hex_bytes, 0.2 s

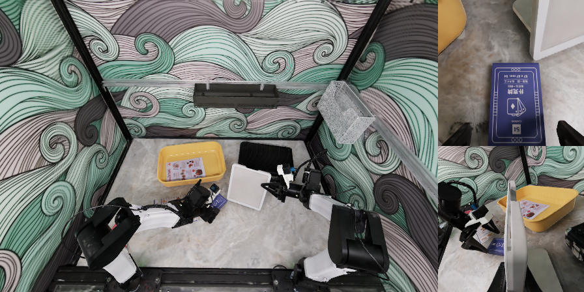R 199 684 398, -94 13 32, 35 30 89, 14. L -30 812 359, 43 77 47, 74 0 -67, 83. Camera 852, 1 74 67, 100 -1 0

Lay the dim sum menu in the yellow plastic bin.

800800800800800800FFF7D180489A8057FB7FF325
